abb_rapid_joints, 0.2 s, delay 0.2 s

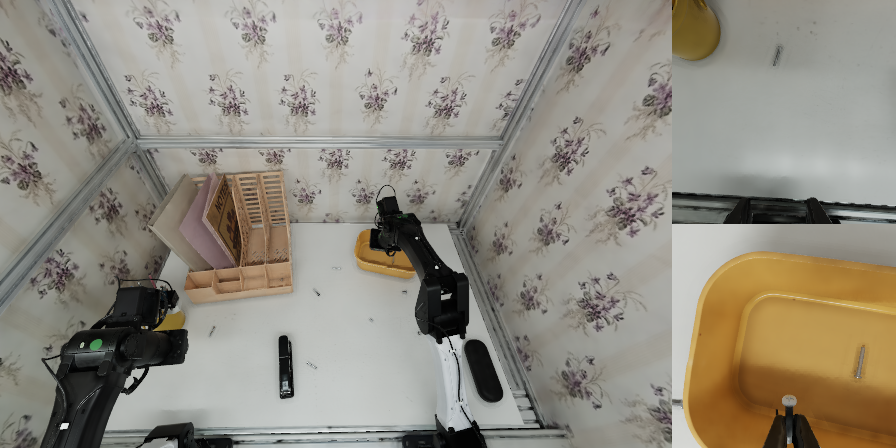R joints 9 138 127 -56 1 16, 554 -202 104, 41 6 -91, -8 -99 -10, 3. L joints 4 56 64 -79 1 0, 181 314 211, 33 3 -94, 7 -100 -1, 28. Camera -63 -26 883, 68 -3 -73, -2 -100 2
T_ROB_R: MoveAbsJ [9.2,138.4,127.3,-55.8,1.3,15.9], vmax, fine, tool0;
T_ROB_R: g_MoveTo 3.0;
T_ROB_L: MoveAbsJ [3.6,55.5,63.5,-78.9,0.5,0.2], vmax, fine, tool0;
T_ROB_L: g_MoveTo 27.7;

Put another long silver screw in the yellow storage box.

T_ROB_R: MoveAbsJ [6.9,140.2,117.5,-38.6,0.4,14.5], vmax, fine, tool0;
T_ROB_R: g_MoveTo 0.0;
T_ROB_L: g_MoveTo 27.6;
